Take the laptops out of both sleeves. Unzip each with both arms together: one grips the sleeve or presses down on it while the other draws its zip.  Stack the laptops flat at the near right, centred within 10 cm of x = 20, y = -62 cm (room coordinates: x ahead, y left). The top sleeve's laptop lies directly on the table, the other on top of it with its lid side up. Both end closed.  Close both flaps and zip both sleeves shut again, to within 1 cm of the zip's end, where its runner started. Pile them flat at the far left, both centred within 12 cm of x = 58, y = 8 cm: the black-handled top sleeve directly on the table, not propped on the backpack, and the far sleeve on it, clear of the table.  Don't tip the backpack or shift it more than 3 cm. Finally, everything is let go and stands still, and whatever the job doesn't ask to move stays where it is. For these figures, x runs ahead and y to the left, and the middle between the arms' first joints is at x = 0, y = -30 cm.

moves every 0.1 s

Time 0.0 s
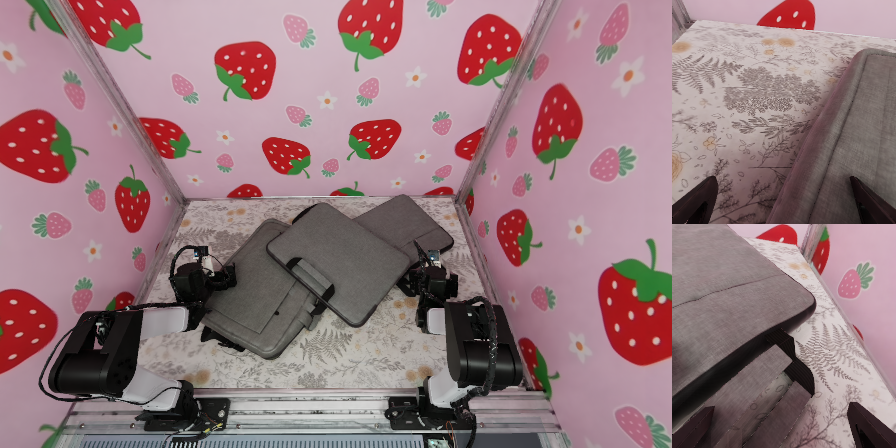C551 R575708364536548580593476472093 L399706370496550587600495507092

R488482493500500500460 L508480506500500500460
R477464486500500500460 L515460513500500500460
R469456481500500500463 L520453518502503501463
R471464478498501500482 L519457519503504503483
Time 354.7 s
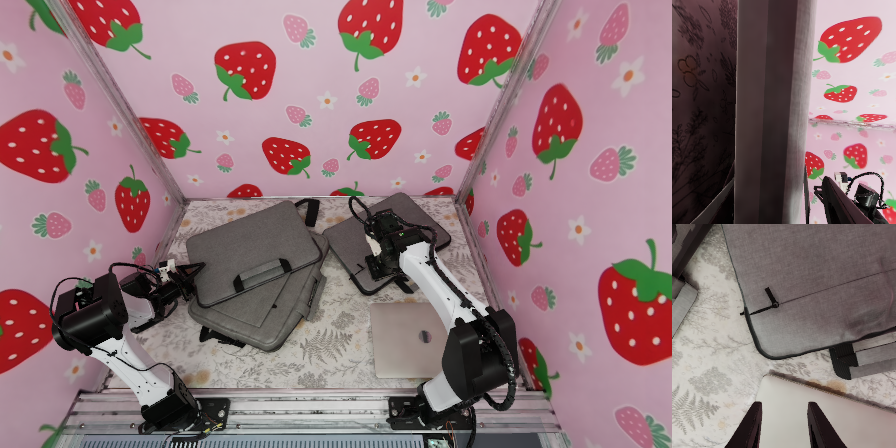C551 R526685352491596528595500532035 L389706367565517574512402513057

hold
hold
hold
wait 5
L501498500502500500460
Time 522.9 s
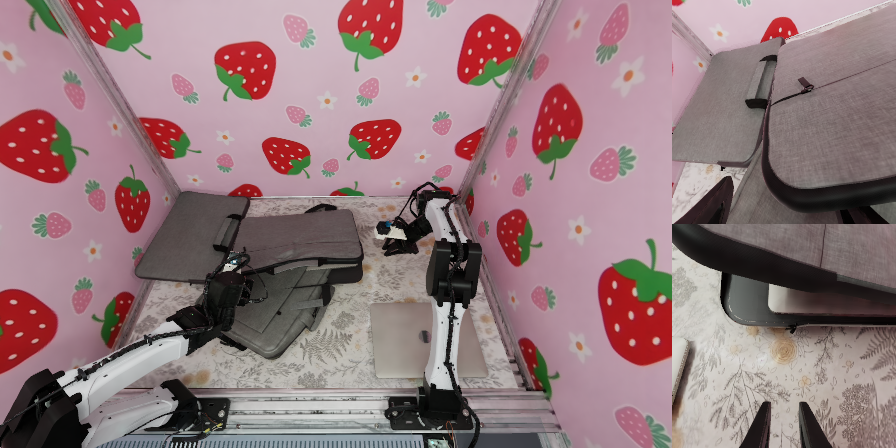C551 R534698376435575491488501599023 L420685350477549584592538503071

hold
hold
hold
hold
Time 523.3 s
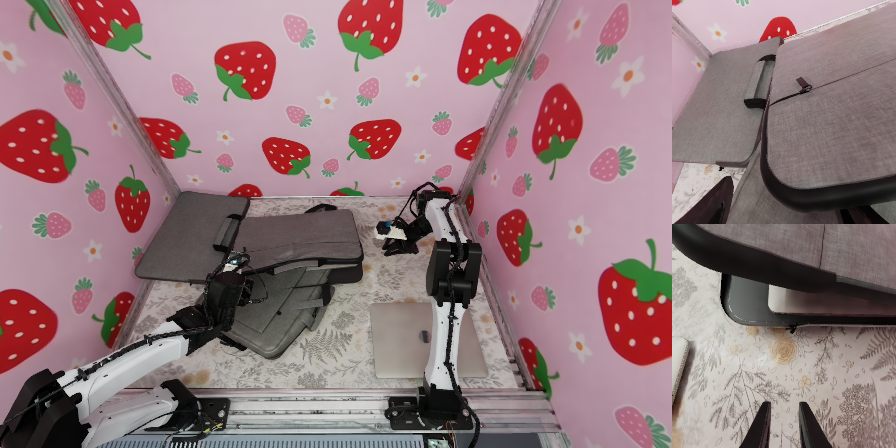C551 R534698376435575491488501599023 L420685350478549584593538502071

R499498501498507501537 L501488510502503500500
R498497503495515501537 L501477520504507501500
R498497503496514501520 L502476520504506501500
R498491505497517501500 L505463526507507500500
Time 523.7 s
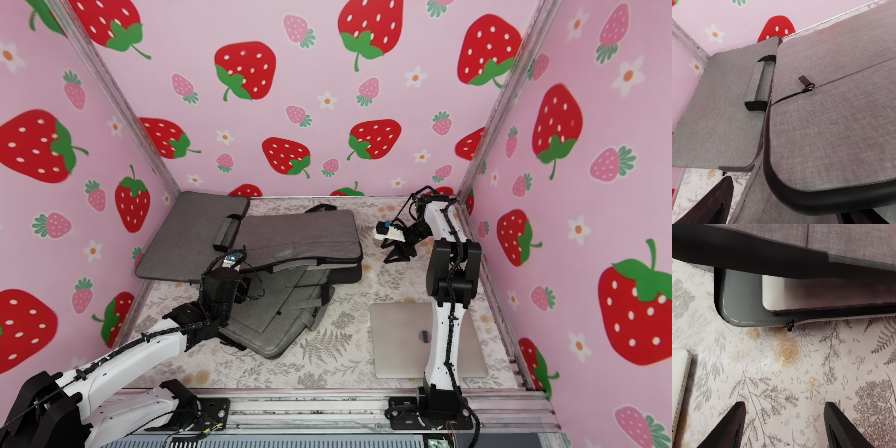C551 R534701376434574491496509600059 L418685352479550584592539499071

R498485509499520501500 L508454531509508500500
R498484508500517501500 L506458527509507499500
R498484510500519501500 L505455527510506499500
R498486510499521501500 L505453527510504500500
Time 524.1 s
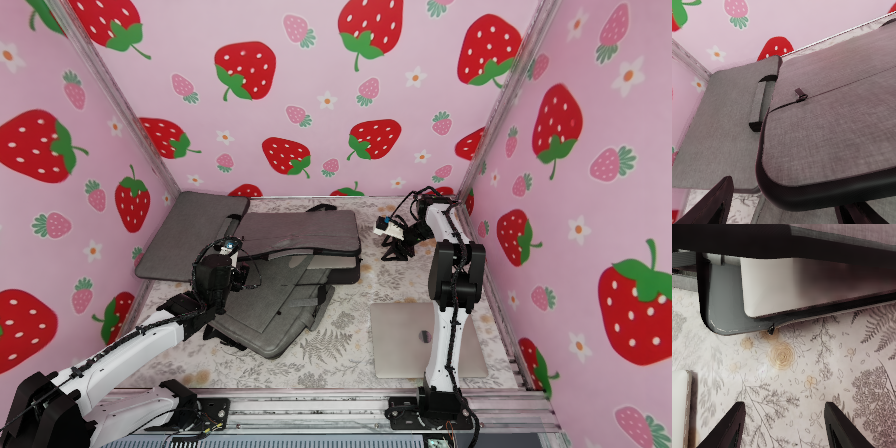C551 R533699377433574498512514598059 L419677358483548586592539496071

R498488508499518501500 L504457524509503500500
R499486510500519501500 L503454526510502500500
R499485512500521501500 L500455527509502500500
R499487509500517501500 L500462524508502500500
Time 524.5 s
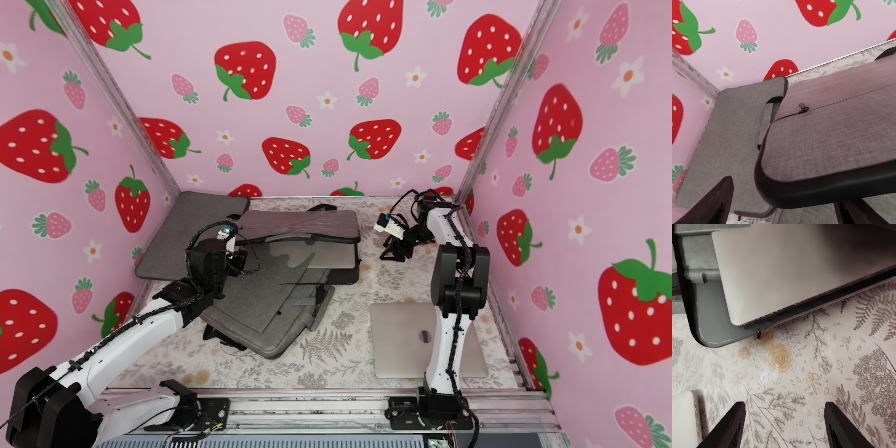C551 R533698377433574507533521592059 L418666366485543589592539497071

R499486511500519501500 L500460527508502500500
R499486512500522500500 L499460529508502501500
R499488509500518500500 L499464525508501501500
R499486511501519499500 L499463528508501501500
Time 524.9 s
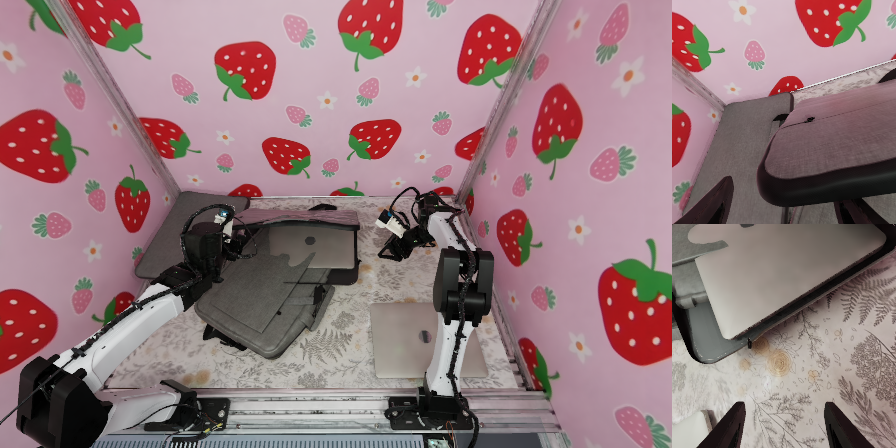C551 R533697378434574514549528583059 L418659373485539591592539498071

R499487512501519499500 L498463529508501501500
R500490510501517498500 L498464528508501501500
R501490511501516498500 L498468526508501501500
R501490512502515497500 L498471523507501501500
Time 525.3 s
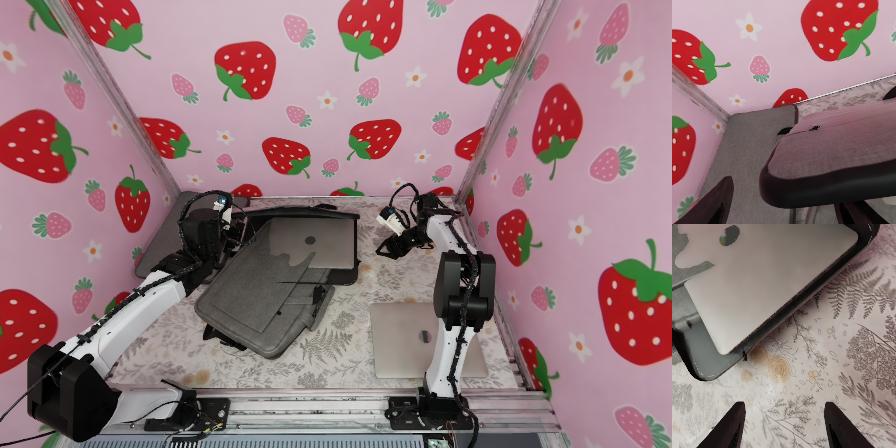C551 R532696379436574520561533572059 L417653380485537592592540499071

R501490510502514497500 L498471524508501501500
R501490509503513497500 L498472522508501500500
R502489509504511497500 L498474519507501500500
R502488509503515497500 L499476514507501500500
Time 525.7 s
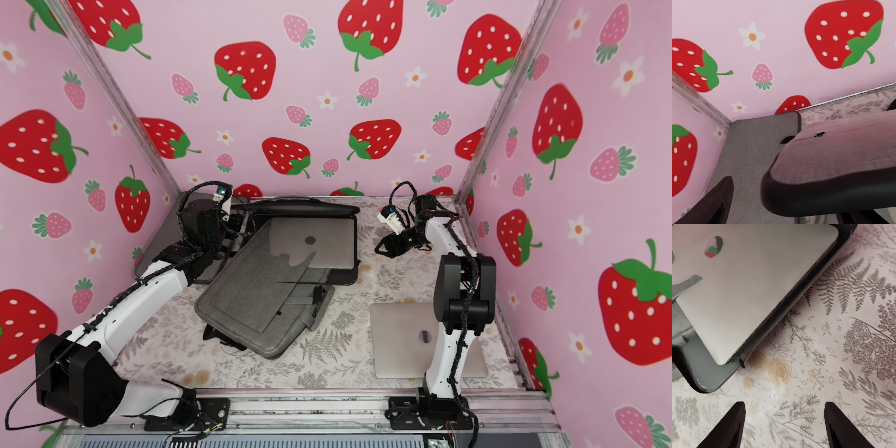C551 R532696380439576524569536563059 L416651385485536592592540499071

R502487511501520498500 L500478510507501500500
R501487511500524498500 L500481507506501500500
R501485514499527498500 L500480507506500500500
R502485515499528498500 L500480507506500500500
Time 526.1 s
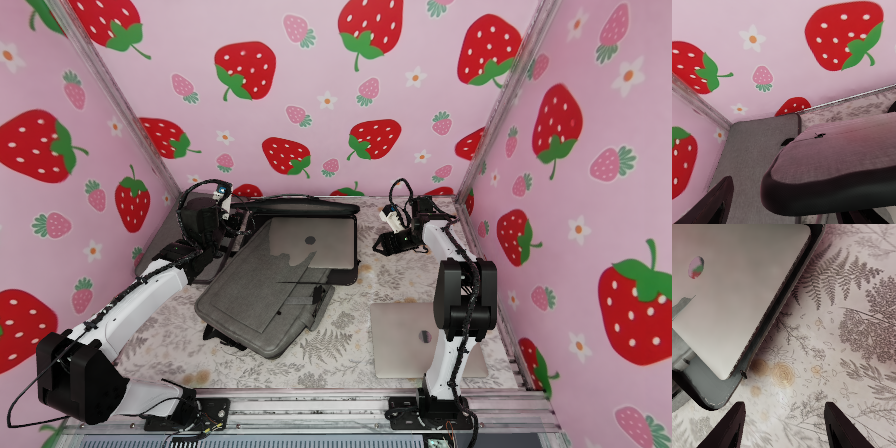C551 R531695380445578529580540545059 L416650385485535592592540499071

R503485516499529498500 L500481507506500500500
R504486515499530498500 L500483506506500500500
R505485514499530498500 L500488504505500500500
R506486513502523497500 L500491503504500500500
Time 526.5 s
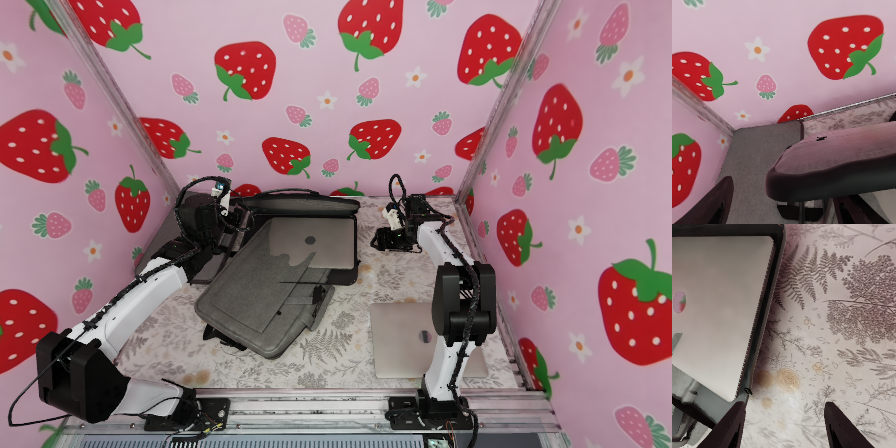C551 R530694381454582535589542519059 L416647387485532594591541501071

R506487512505515497500 L500495502
R507488511507509497500 L500497501
R505488510508505497500
R504487509508504497500
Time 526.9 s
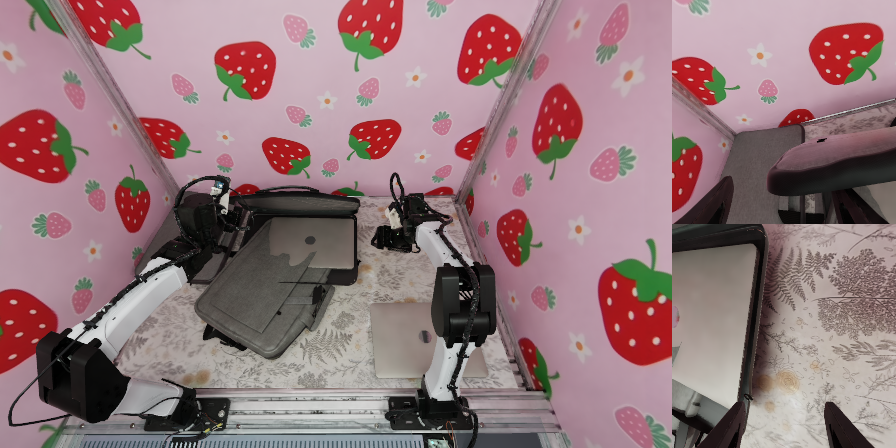C551 R531694382457583536590542510059 L416645387485530594591540501071

R504487509509503497500
R503488509508502498500
R501490508507501498500
R500495506504500499500
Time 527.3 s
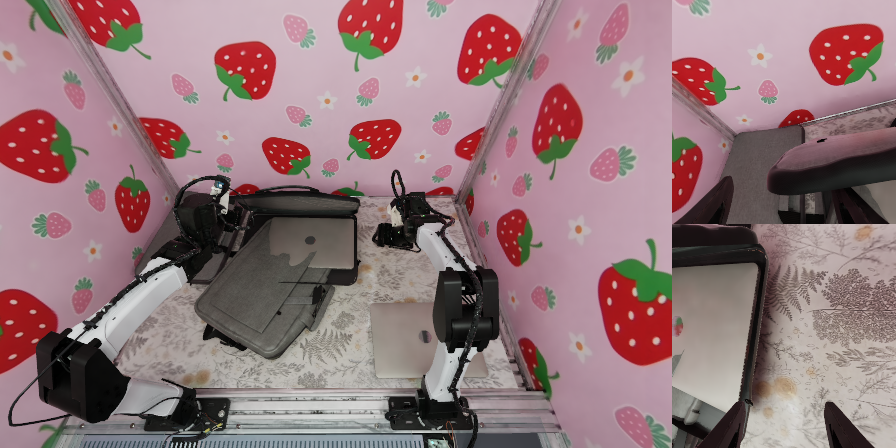C551 R532691384460581543591539511059 L416645387485530594591540501071

R500499503
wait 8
L499501496
L498501493501499500500
L498501491
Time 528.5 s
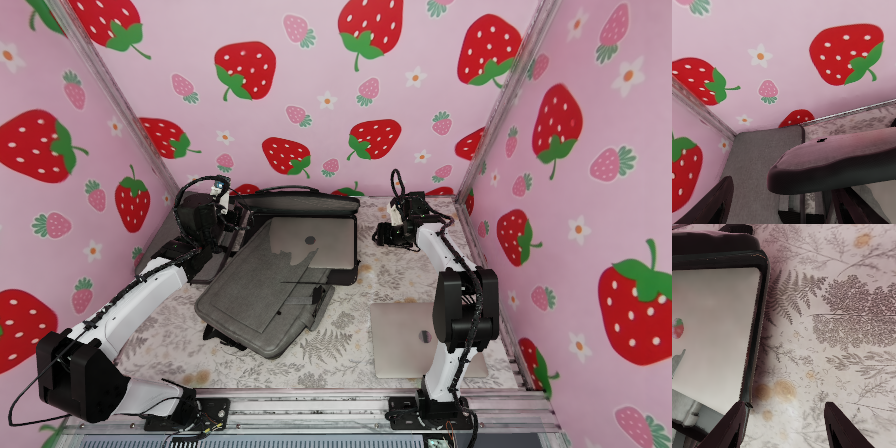C551 R532691384460581544592539512059 L416645387485529594591540502071

L497503489
L498503487
L499504488
L500504490
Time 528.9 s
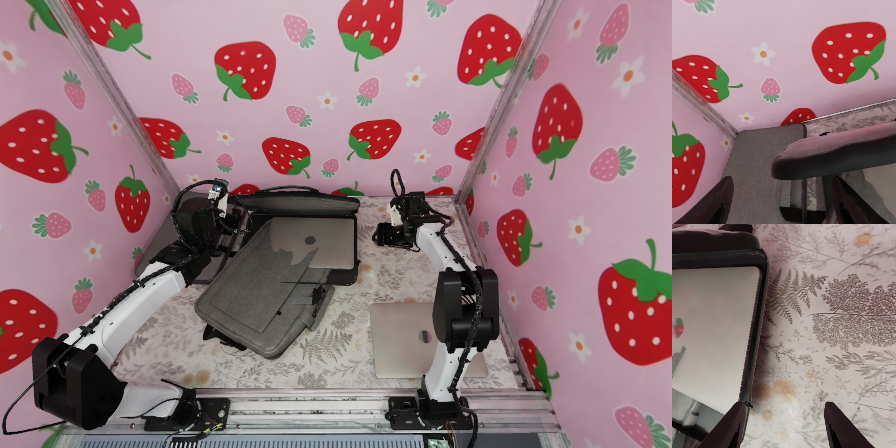C551 R532691384460581543592539512059 L415646385484529595591540503071

L501503493
L502503494
L502503494
L502503494
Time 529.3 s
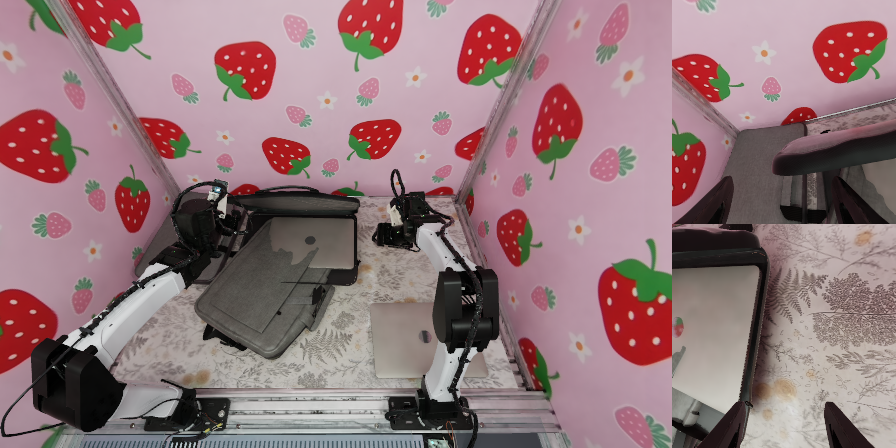C551 R532691384460581543591539512059 L415646384484529594591541503071

L501502495
L501500497
L501501498
L501502499
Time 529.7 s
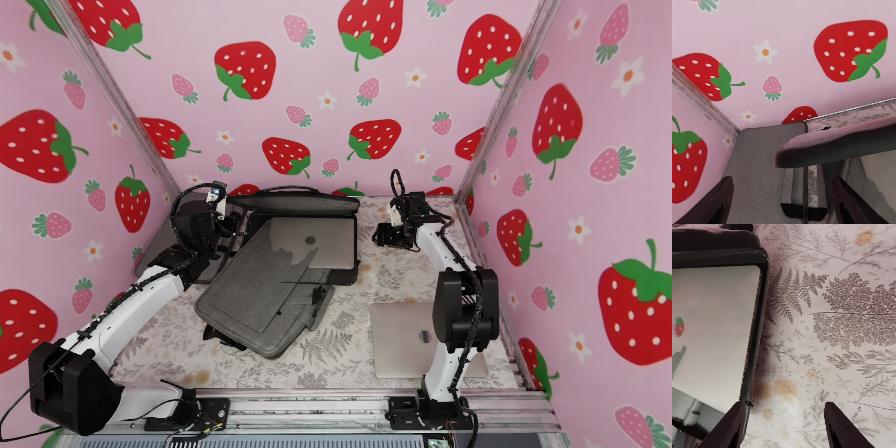C551 R532691384460581543591539512059 L415646383484528594591541504071

L501502500
hold
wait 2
R496501499 L501509489500500499491
R492502498500502500500 L500519477499500498491
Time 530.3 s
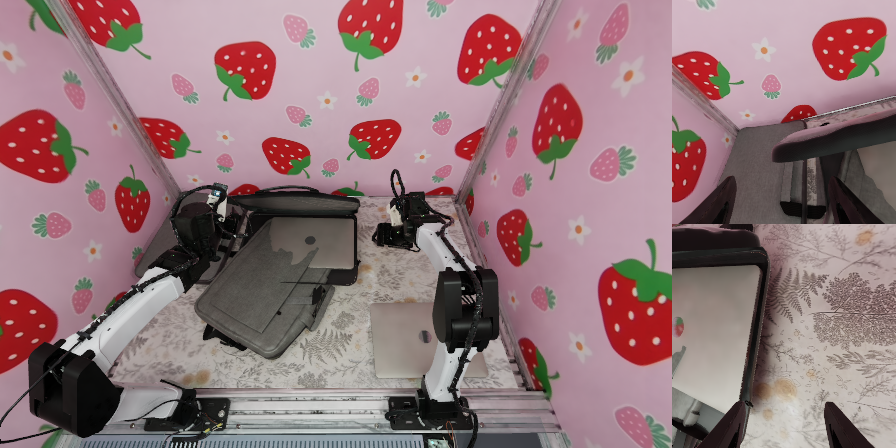C551 R532691384460581543591539512059 L415647383484529594591541503067

R490502497 L499524471499500497495
R487503496500504500500 L501521477494500491500
R487505495501505499500 L503520486490500486500
R487505493501506499500 L508524490485501482500
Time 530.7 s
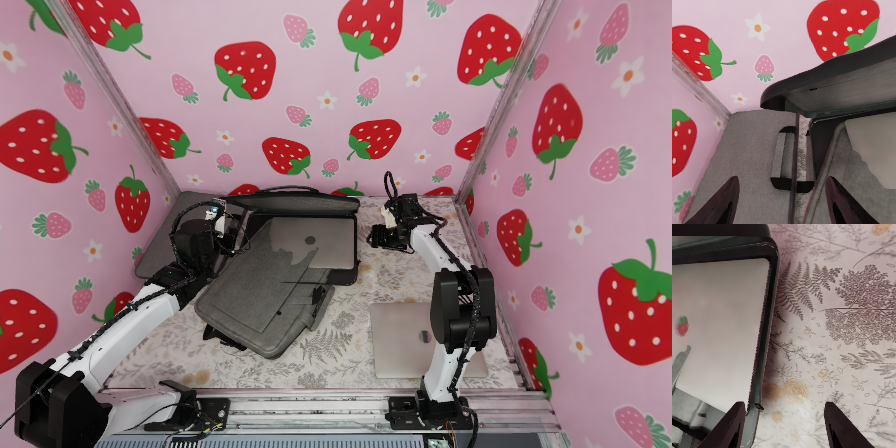C551 R527693383460581542591540511059 L415656374486535593594534501063

R487501494502507499500 L512529490480502480500
R487496495503507499500 L516526490479503479500
R488492497504507499500 L518527491478503479500
R488492497505508499500 L520533491476502479500
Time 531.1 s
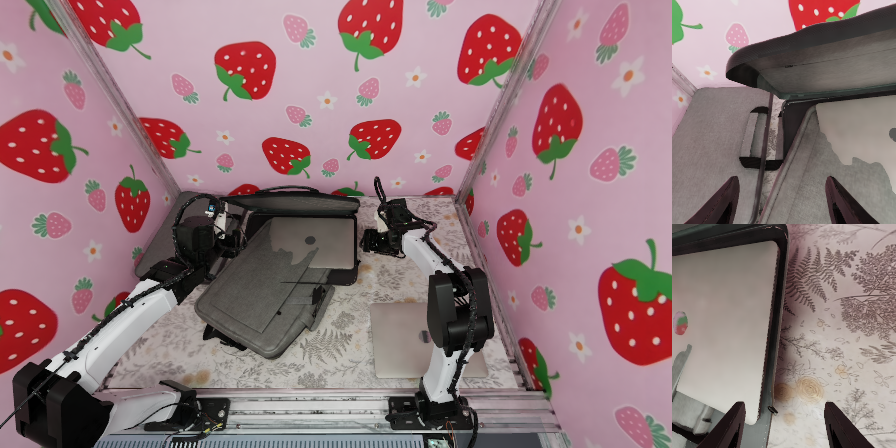C551 R521695381461582542592540507059 L420660371497551586599515494063

R489493496504508499500 L520535491474502479500
R489495495504508499500 L520534491474502479500
R489494496504508499500 L520532491475502478500
R489494496504508499500 L519532492475502478500
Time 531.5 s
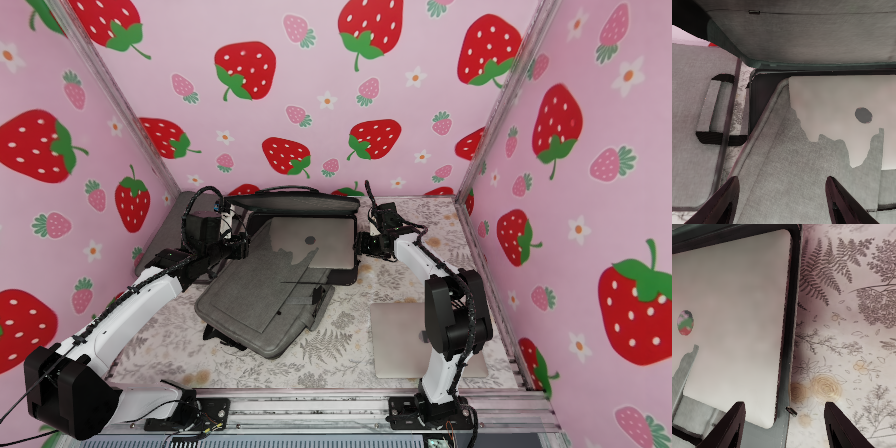C551 R516696378463582543592539504059 L426668370511567574599494491062

R489494496504508499500 L519533492475502478500
R489494496504508500500 L518534493475502479500
R490494496504508500500 L517534493475502479500
R490494496505508500500 L514538500479501481500
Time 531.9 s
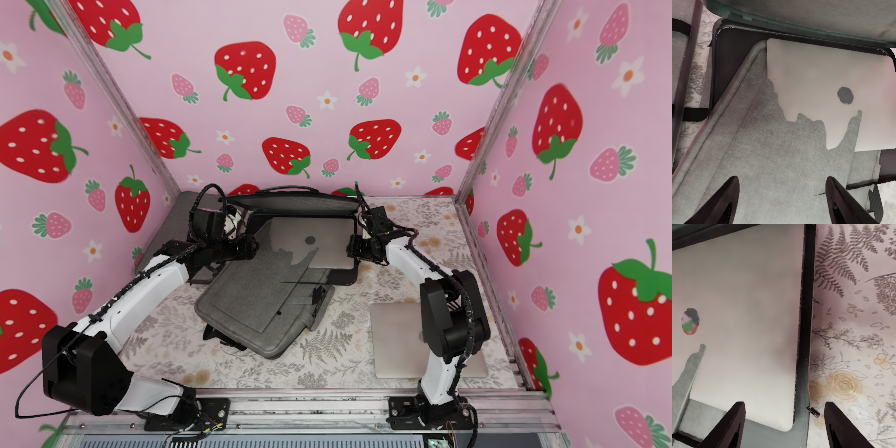C551 R511697377465583544592539500059 L431678369526577558596474492062

R491493497505508499500 L511540505483501485500
R494492498505507499500 L508533507487501489500
R497491500505507499500 L506527512492501492500
R500492500505506500500 L503522515496500494500
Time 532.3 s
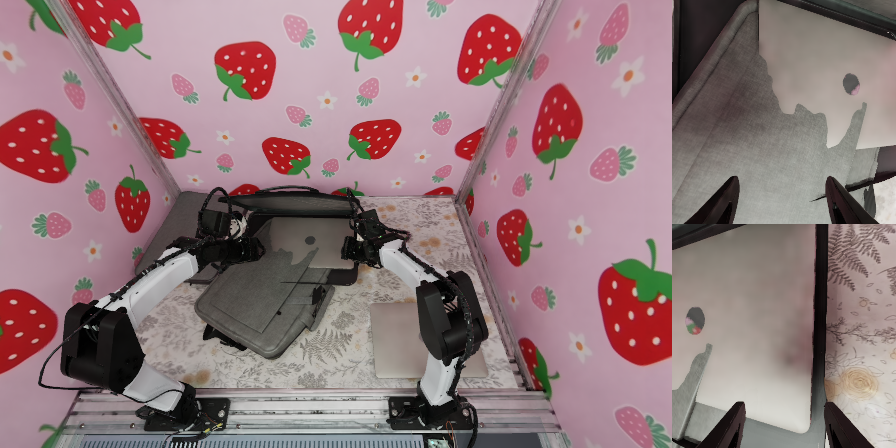C551 R507698376467582546592539497059 L434688371533581549593465495062

R501492500504506500500 L501518517498500496500
R500493499504505500500 L500516516498500497500
R500492499504504499500 L499514514498500498500
R500492499504504499500 L499512513
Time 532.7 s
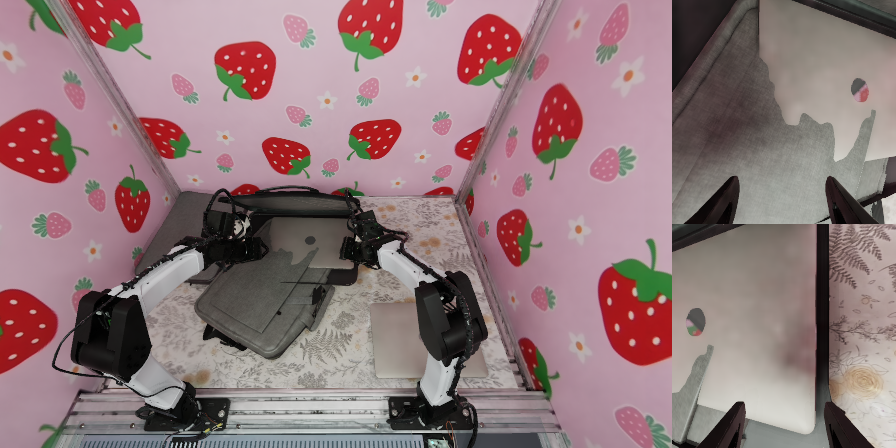C551 R506698375467583546592539496059 L434693374534581548593463496062

R501492499504504499500 L499509513
R502492500504504500500 L499507513
R502492500504504500500 L498507513
R501492500504504500500 L498508512
